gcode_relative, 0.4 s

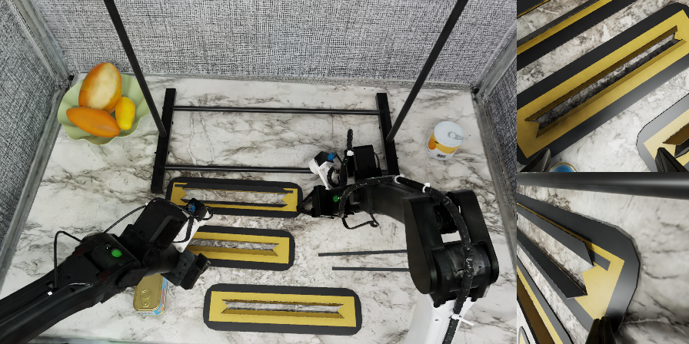R 369 -131 15, 15 71 -69, 23 -70 -67, 0. L 231 109 90, 35 -32 -88, -58 -81 7, 79. Camera -42 -30 893, 50 0 -87, 1 -100 0

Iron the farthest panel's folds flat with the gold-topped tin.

T2 G91 G1 X-31.4 Y37.4 Z-1.7 A1.8 B1.3 C10.9 S79.7
